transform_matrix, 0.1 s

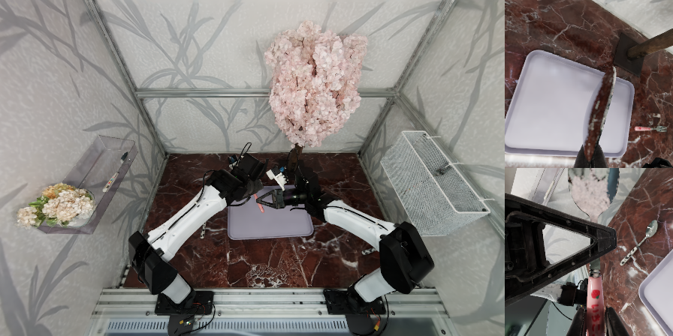R 287 32 237, 2 97 -24, 54 -22 -82, 14. L 338 67 258, 59 -17 -79, 28 -87 40, 3. Camera -101 56 890, 64 0 -77, 0 -100 -1
right matrix: 0.843 0.537 0.018 0.287 0.116 -0.216 0.969 0.032 0.525 -0.815 -0.245 0.237; gripper: 0.014
left matrix: 0.759 0.275 0.590 0.338 0.452 -0.875 -0.174 0.067 0.468 0.399 -0.788 0.258; gripper: 0.003

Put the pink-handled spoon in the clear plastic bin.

right matrix: 0.843 0.538 0.014 0.287 0.121 -0.215 0.969 0.031 0.524 -0.815 -0.246 0.235; gripper: 0.039
left matrix: 0.758 0.277 0.590 0.338 0.452 -0.876 -0.169 0.067 0.470 0.395 -0.790 0.259; gripper: 0.000
